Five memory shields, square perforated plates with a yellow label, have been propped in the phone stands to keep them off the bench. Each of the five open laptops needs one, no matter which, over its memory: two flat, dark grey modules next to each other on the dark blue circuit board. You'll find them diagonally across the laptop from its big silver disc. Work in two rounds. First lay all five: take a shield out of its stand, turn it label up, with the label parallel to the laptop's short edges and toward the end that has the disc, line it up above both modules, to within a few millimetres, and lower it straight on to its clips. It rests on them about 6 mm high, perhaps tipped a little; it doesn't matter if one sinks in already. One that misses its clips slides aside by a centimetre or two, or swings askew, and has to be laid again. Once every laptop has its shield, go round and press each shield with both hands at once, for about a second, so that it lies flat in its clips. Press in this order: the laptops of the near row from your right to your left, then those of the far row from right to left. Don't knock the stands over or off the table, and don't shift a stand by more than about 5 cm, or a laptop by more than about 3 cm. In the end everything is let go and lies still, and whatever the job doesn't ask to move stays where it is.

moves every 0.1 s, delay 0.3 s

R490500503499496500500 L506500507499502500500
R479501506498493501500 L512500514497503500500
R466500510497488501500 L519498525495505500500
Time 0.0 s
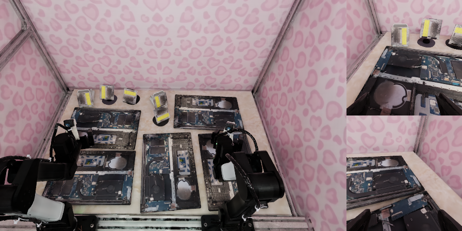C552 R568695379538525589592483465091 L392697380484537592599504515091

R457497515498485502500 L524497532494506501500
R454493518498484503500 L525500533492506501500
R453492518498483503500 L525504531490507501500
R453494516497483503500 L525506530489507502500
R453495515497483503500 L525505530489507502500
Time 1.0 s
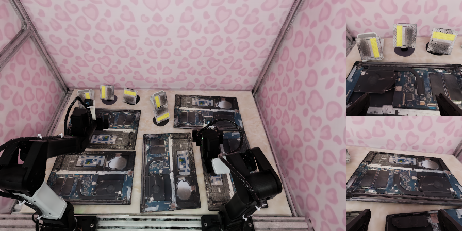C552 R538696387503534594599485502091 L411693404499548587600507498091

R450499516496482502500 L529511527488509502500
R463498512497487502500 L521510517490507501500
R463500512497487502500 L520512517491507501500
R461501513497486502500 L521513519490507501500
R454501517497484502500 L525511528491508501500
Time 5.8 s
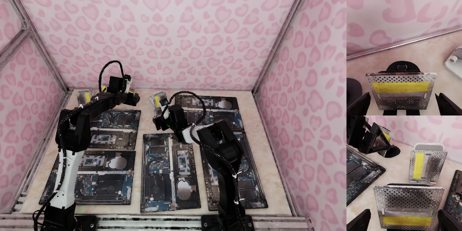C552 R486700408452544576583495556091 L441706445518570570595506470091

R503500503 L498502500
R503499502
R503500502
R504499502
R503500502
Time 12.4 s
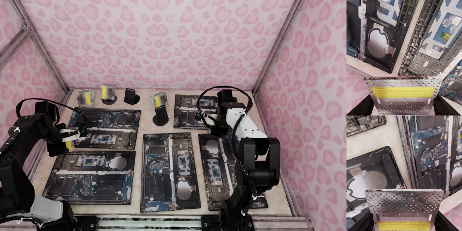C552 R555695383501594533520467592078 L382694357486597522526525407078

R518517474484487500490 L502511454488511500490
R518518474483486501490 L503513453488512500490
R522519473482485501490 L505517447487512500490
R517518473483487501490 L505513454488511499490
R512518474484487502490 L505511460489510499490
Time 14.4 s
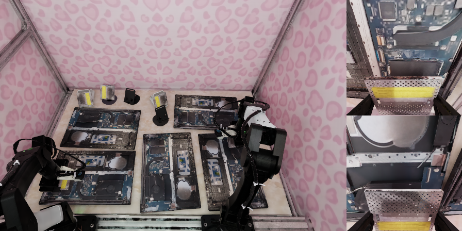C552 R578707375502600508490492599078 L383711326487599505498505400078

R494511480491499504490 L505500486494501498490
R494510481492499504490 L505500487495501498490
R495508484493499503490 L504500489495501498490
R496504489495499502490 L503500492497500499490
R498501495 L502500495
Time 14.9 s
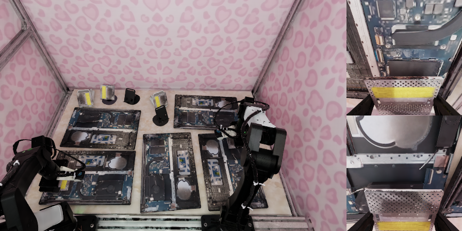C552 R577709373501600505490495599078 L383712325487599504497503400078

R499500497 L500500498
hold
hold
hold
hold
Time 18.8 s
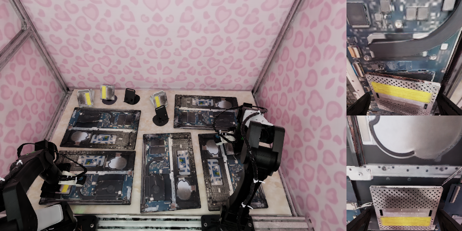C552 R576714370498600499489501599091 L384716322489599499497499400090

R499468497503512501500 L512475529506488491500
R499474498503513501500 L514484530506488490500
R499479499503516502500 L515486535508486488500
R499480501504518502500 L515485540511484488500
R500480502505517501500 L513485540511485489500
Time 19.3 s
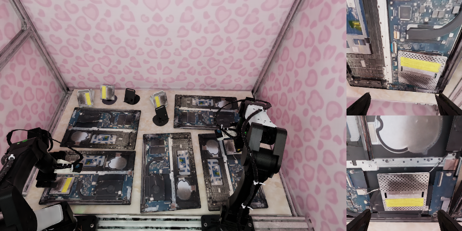C552 R576707370497600499494501600091 L383704330490599504503505400090

R500479502506519501500 L514485543512484488500
R500479503506520501500 L514484548514483488500
R499481502505518501500 L513485545513485489500
R499483501505519501500 L514485548514484488500
R499484501505520502500 L514484551515483488500
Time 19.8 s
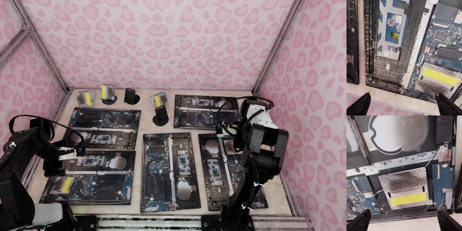C552 R576704369495600501513500599091 L387701341500599511520511403090

R499485501505518502500 L513485547514485489500
R499486500505519502500 L513484550515485488500
R498488500505521502500 L513483553516483488500
R498489500505518502500 L512484549515485489500
R499489501505519501500 L512483553516485488500
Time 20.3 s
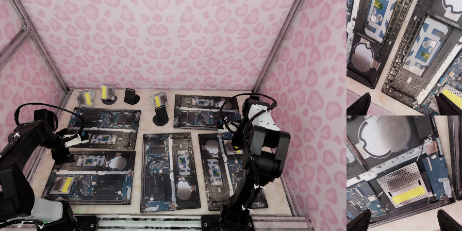C552 R576702370494600504534498594091 L391699355507597523539518410090

R500490502506520501500 L512482556517484487500
R500490502506518501500 L511482552516486489500
R500490502506519502500 L512482555517485488500
R500490503507520502500 L512480558518484488500
R499490504506519501500 L511480554517486489500
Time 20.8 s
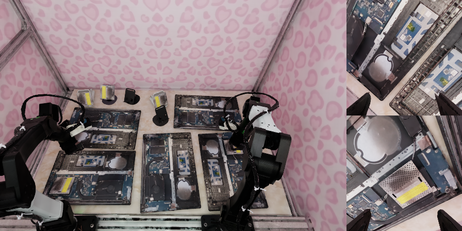C552 R576702368493600506555499584091 L394698370512593536559522422090

R499491504506519501500 L512479557518486489500
R499491505507520501500 L512478560519485488500
R499492504507518501500 L511478557518486489500
R499492504507519502500 L510478559519485489500
R500491506507519502500 L509477561520484489500
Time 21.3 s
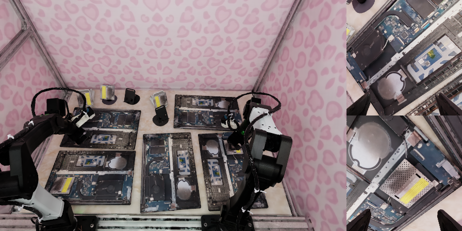C552 R576702368494599508570498572091 L397698383513588546572523435090

R500492506507518501500 L508476559519485490500
R500492506507519501500 L507475561520484490500
R500493506508520501500 L507474563520483490500
R500493507508518501500 L506474560520484491500
R501493507508518501500 L507474561520484491500
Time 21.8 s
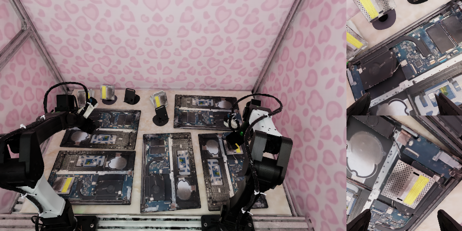C552 R576703368494599511583499556091 L401700398514581558585521451090

R501493508508519501500 L507473562521484490500
R501493508508519501500 L506472561521484490500
R501493508508518500500 L506472559520485491500
R501493508508516500500 L505472554519486491500
R501493508508514500500 L505471550518487492500
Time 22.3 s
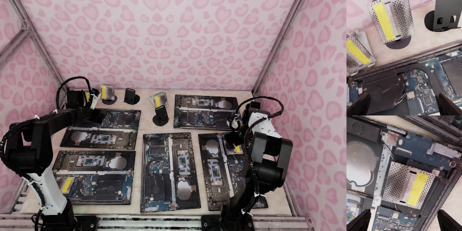C552 R576705367495599514594500535091 L404701417509572569594516471090

R501492509507512499500 L505471543517489493500
R501491509507510499500 L504472538516491494500
R502490509507507499500 L503472530515493496500
R502491508507506498500 L503473528514494497500
R501491507507505498500 L503473526513495497500
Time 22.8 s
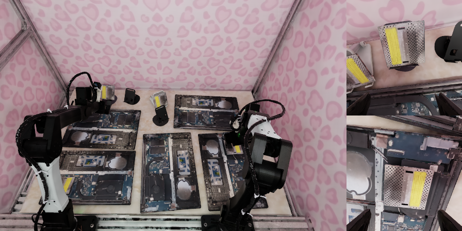C552 R576706367496599516598501521091 L406701428505565576598511484090

R501491507506505498500 L504473527513496497500
R502490508507505498500 L505474527513496497500
R502490508507505498500 L505474526513496497500
R502491508507505498500 L505475526513496497500
R502490507506503498500 L505474522512497497500
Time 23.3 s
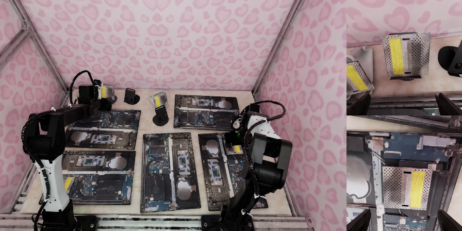C552 R576706367496599517599501515091 L406701433501562578599509491090

R502489508506502497500 L504474520512498498500
R502489508506502497500 L503473517511498498500
R502489508506502497500 L504473517511499499500
R503490507506501498500 L504474517511499499500
R502494504504501498500 L504474517511499499500
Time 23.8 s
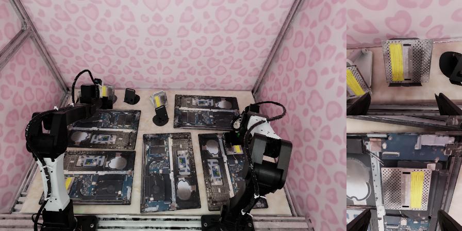C552 R576707367497598517599501512091 L406701435500561579599508494090

R500499502 L504477514510499499500
L502484510507500499500
L500492505504500499500
L499497502
hold
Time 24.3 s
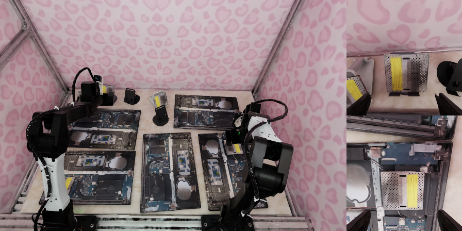C552 R577704369499597523599498510091 L407696439500555583600508495090

hold
L500502499
L500502499
L501502499
L501502499
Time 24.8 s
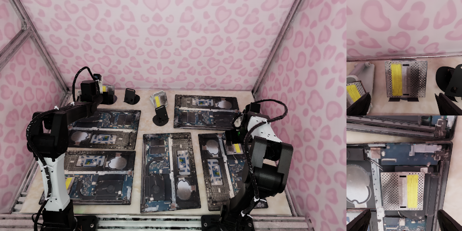C552 R577704369500597523599498510091 L408694440500552585600507495090

L501502499
L500502499
hold
L500502499
L501502499
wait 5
R500506501 L500506504
R499511501499499500500 L501510508
R499518502 L502513514498500500500
R499522504 L502511516
R499523504 L501506515
R500519505 L501503511
R501514505 L502502509
R502512505 L502501508
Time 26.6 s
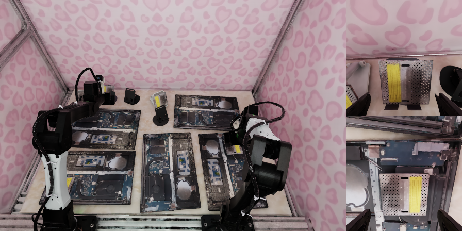C552 R576709369499598522599499511091 L408700444500555584600507495090

R502513504 L502501508
R501513503 L502501508
R501512503 L502501507
R501511502 L502501507
R501509502 L502499505
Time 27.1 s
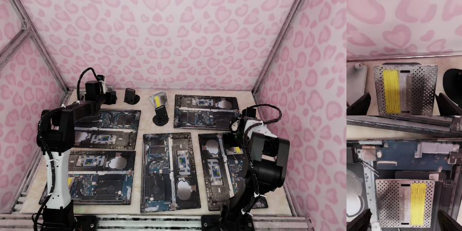C552 R576713370499597523599498511091 L408703447500555584600507495090

R501507501 L502497503
R501506501 L502496502
R501505500 L502495502
R501505500 L502495502
R501506500 L502495502
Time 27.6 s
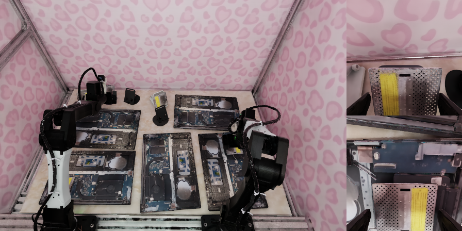C552 R576715371499597523599498511091 L408704448500555584600507495090

R500505500 L502496502
R501503500 L501497501
R500502500
R500502500
R500502500
R501502500
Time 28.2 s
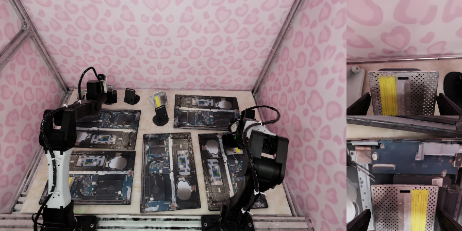C552 R576715371500597523599498511091 L408703449500554584600507495090

R500502500499499500479
R500502500499499500479
R497501499499499502488
R495501499499498503492
R495501499499498503492
R495501499499498503492
R495495499499499503490
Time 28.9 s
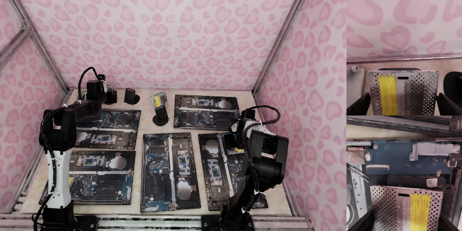C552 R577716371502597523599495510078 L408703449500554584600507495090

R495491499499499503490
R495486499499499503490
R495481499500499503490
R496482500
R497483502
R498484503502499501490
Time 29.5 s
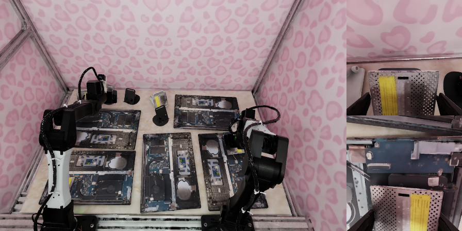C552 R577715370501598521599497510078 L408703449500554584600507495090

R498483505503499501490
R499483506503499501490
R499485505504499501490
R499489503503499500490
R500493501
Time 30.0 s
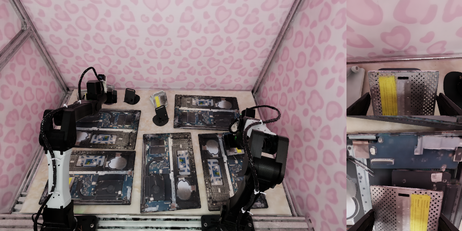C552 R576714370499598519599499510078 L408703449500554584600507495090

R500497500
hold
hold
hold
hold
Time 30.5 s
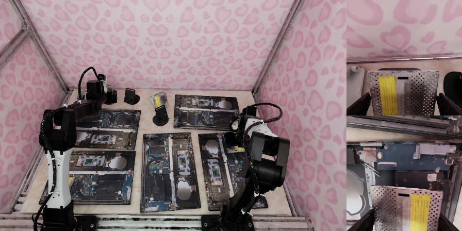C552 R576711370499598522599499511078 L408703449500554584600507495090

L500499500499500500479
L500499500499500500479
L500499500500500500488
L500500499500500500491
L500501499500500500491
L500501499500500500491
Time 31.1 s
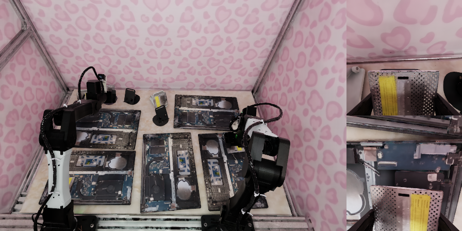C552 R576711370499598522599499511078 L408703449500555584600507495079

R498496507 L500498501
R496492513 L501495503
R491485524500501500490 L501489506
R488484530498502500490 L501484509
R488492525495504501490 L501485509
R486499521493505501490 L501488505
R485502518491506501490 L502491501
R484501519492505500490 L501492499497500500490
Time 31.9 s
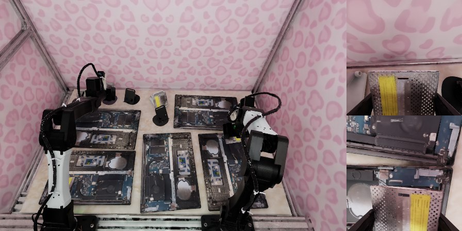C552 R573702381499596528599497514078 L409698451500553585600507495079

R481501522493505500490 L506488492494500500490
R480502521493506500490 L510485485492500500490
R481505520493506500490 L512481481491500500490
R478509519493506499490 L517478473488500499490
R476511519492506499490 L518473469486499499490
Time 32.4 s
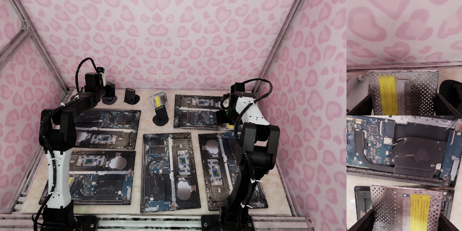C552 R564695395498596528599499512078 L409696451500558582600507495079

R477512518492506499490 L517473468486498500490
R474515517493506499490 L518481465484498500490
R473518515493507499490 L518492461482498500490
R474519513493507498490 L515498462481498500490
R471523513494506498490 L515503461480497501490
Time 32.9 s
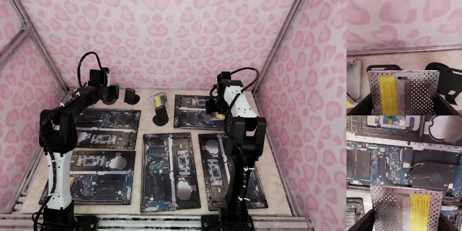C552 R553693406497596527599500511078 L417693442502570571600505492079

R470526511494507498490 L515504461480497501490
R473526509494507498490 L514508463480497501490
R472529508495507498490 L515520461478498501490
R471531507495506497490 L516530460476498501490
R473532505495506497490 L514539461475498502490
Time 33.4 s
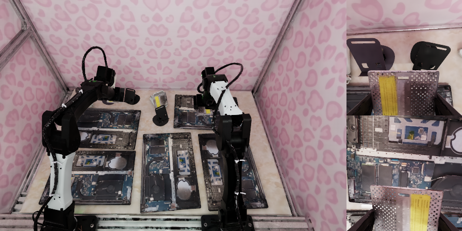C552 R537695414497596526600501508078 L426693429503584553600502491079

R479532504495506497490 L513544463476498502490
R488531500495506497490 L510541466479498502490
R495529499496506497490 L507533471482498501490
R498526500496505497490 L505526476486499500490
R499526502497504497490 L504523480488499500490
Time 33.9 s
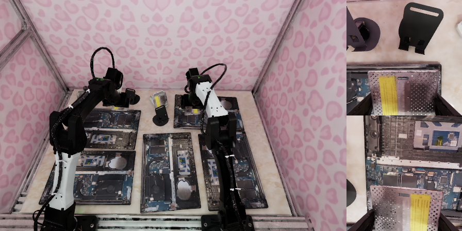C552 R524700417497597525600502506078 L433701419502594534600501492079

R500527502497504497490 L504521482489499501490
R499525501497503497490 L503521483489499501490
R500523502498503497490 L503522484490500501490
R501525502498502497490 L501521486491500501490
R503526503498502497490 L500520487492500501490
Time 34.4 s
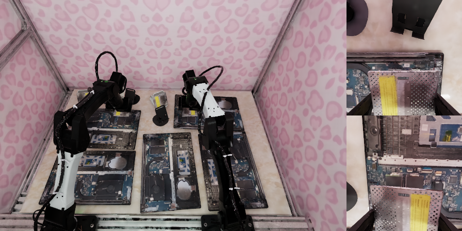C552 R523703417497597524600502503078 L435705415502596527600500493079

R503528502497502497490 L500523487492499501490
R504528500497502496490 L500522487492499501490
R504528499496502496490 L500522487492500501490
R504527499496502496490 L500520488493500501490
R504525499496502497490 L500519488493500502490
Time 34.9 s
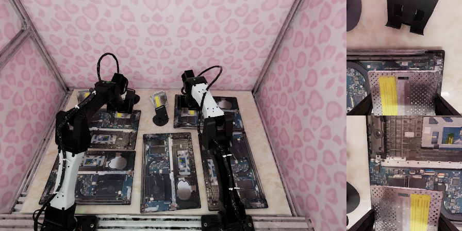C552 R522703418497597526600502503078 L436707414502597525600500493079

R503524499496502497490 L499519488493500502490
R503524499497502497490 L499518488493500502490
R503521499497502497490 L498517489494500502490
R502513499498502498490 L498512491495500501490
R501505500 L498505494497500501490
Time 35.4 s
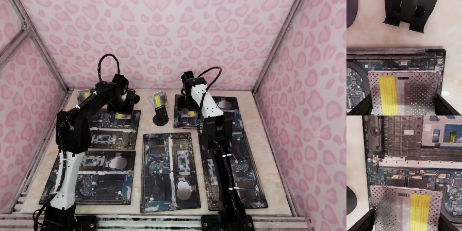C552 R522706418498597524600501503078 L436708413502597524600499493079

L499499498
R500497501 L500498499
R500497501 L500498500
R500497501 L500497501
R500496501 L500498501
